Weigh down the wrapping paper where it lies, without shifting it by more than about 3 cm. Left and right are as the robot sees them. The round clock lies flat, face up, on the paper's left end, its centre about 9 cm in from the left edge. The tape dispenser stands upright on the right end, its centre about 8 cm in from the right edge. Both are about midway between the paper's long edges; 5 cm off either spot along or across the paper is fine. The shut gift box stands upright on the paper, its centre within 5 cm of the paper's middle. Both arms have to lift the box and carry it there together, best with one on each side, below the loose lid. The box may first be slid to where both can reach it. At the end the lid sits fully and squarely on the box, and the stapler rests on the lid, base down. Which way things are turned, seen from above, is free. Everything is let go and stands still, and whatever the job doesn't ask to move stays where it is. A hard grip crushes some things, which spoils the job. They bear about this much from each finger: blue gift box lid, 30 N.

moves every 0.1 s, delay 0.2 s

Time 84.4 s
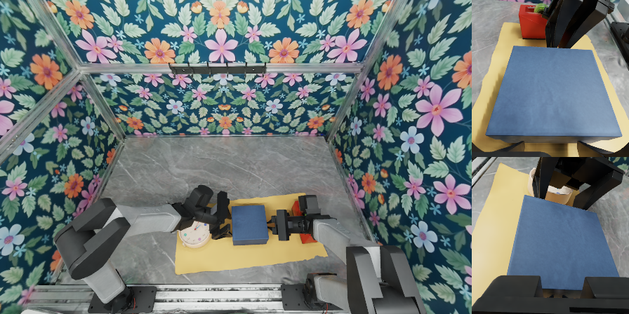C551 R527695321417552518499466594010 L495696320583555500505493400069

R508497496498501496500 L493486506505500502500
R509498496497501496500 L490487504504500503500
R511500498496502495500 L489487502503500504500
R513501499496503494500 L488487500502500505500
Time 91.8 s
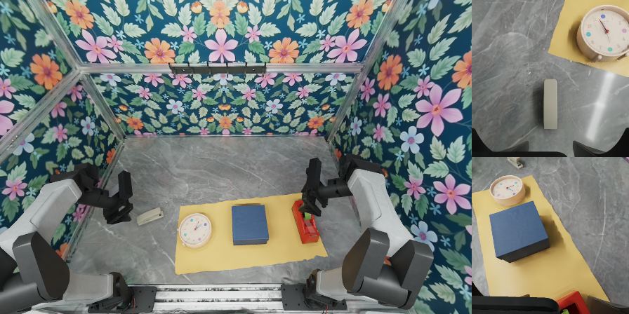C551 R556664332432570523533502594074 L401677326546587520539501408058

L516525505499501499500
L520531508
L523534512
L521532516
L517528517503497500500
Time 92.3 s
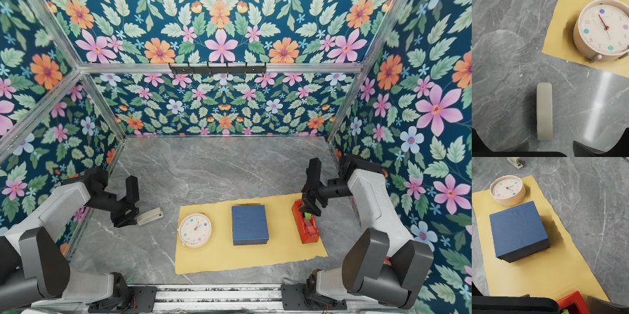C551 R556664332432570523533502594074 L406686326547587516536497407058

L515524517503497500500
L512520516503497500500
L509513513503497500500
L506506509502497500500
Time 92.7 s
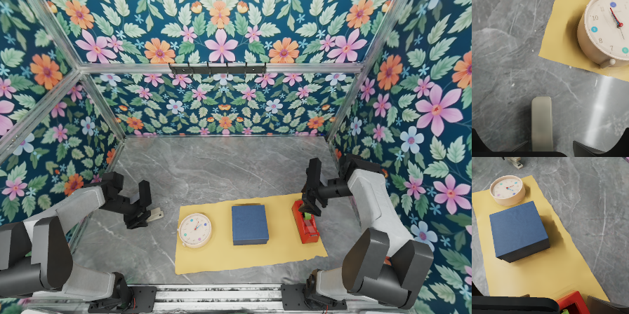C551 R556664332432570523533502594074 L411695328547587516536498407058

L504501507
L504500505501498500493
L504500502500499499493
L504500501499499499487
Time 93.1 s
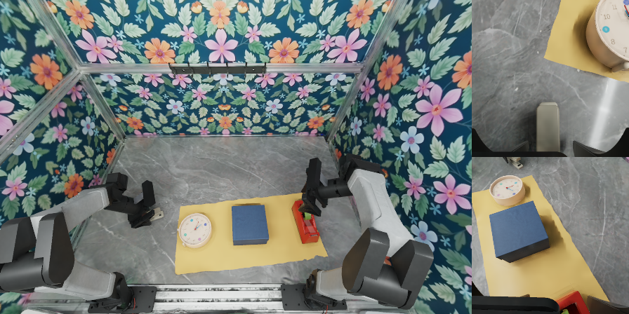C551 R556664332432570523533501594074 L411697331546587519537501407051

L504500500499499499487
L504500500499499499487
L503500500499500499487
L501500500499500500487
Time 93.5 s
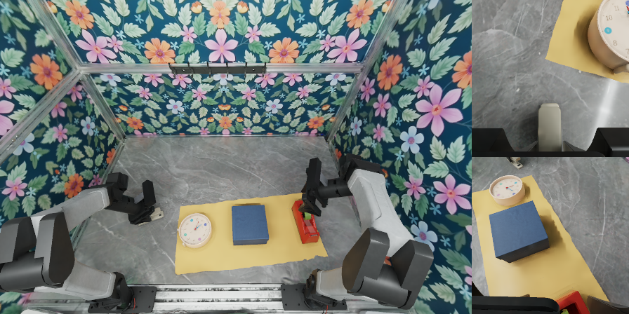C551 R556664332432570523533501594074 L412697331546587519538500407035

L501499500500500500487
L501499500499500500493
L501499500499500500493
L501499499499500500493
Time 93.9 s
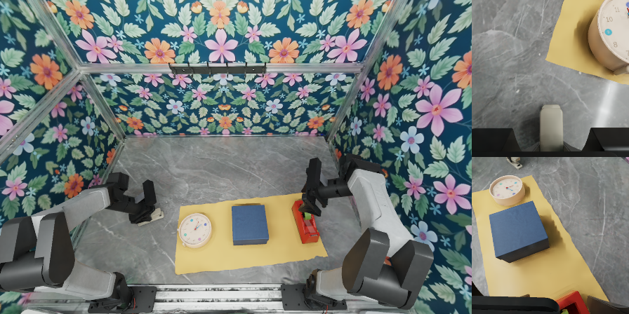C551 R556664332432570523533501594074 L412697331546587519538500408023

hold
L499490500500500500490
L498481501
L496477502
L495476503
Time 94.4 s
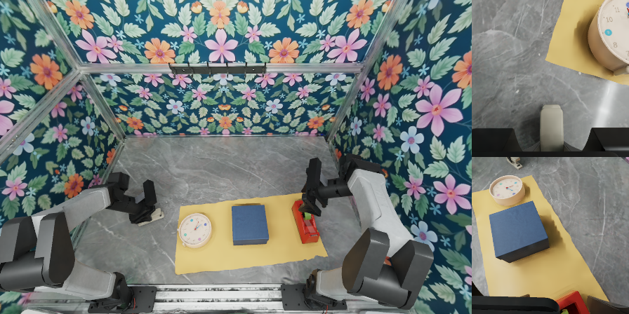C551 R556664332432570523533501594074 L412696330546587518538499408023

L495481501
L497486499
L497488499503501501490
L497488502504501501490
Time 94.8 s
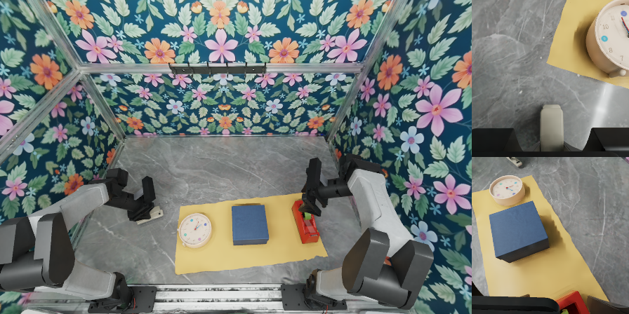C551 R556664332432570523533501594074 L412693331547587516538497408023

L496488503505500501490
L496488503505500501490
L497489503505500501490
L497493503503500501490
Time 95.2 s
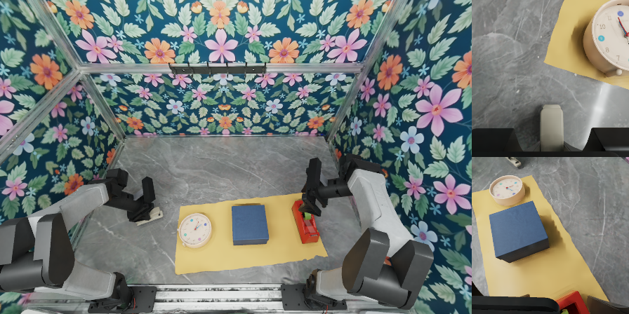C551 R556664332432570523533501594074 L412692330546587517538498408023

L497497502
L498500501
L498500501
hold
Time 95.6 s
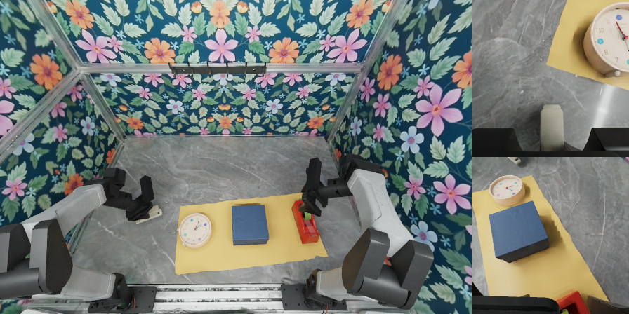C551 R556664332432570523533501594074 L412690331546587519538500408023

hold
hold
hold
hold
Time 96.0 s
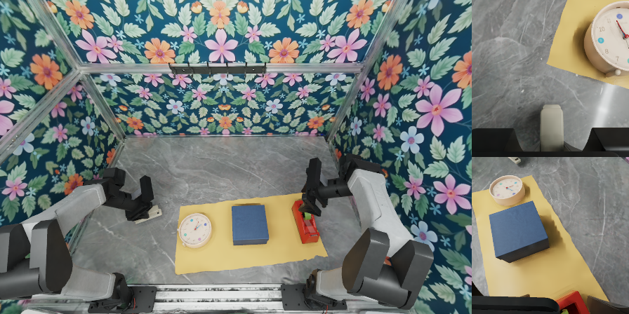C551 R556664332432570523533501594074 L411690331546587519538500408023

hold
L505480500
L510459500501501499490
L524457502
L536466500503501499490
L546482494500500498490
L548493489497498498490
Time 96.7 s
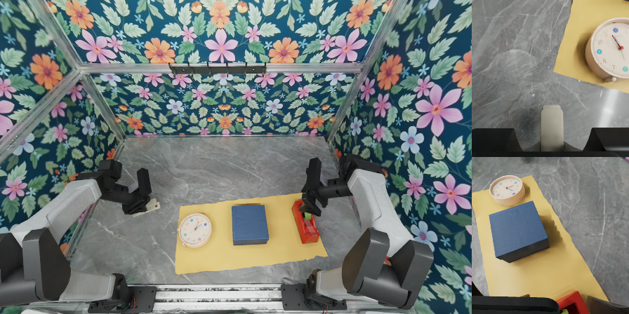C551 R556664332432570523533501594074 L415678335545586524535507407023

L545496490497495498490
L545497492498494498490
L531498497499494498490
L532501499499494498490
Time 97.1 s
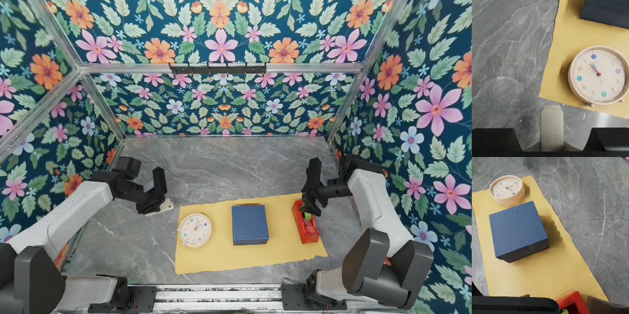C551 R556664332432570523533501594074 L430675331547586519532504405023

L536502500499494498490
L544501500499495498490
L536501502500496498490
L536500504500495498490
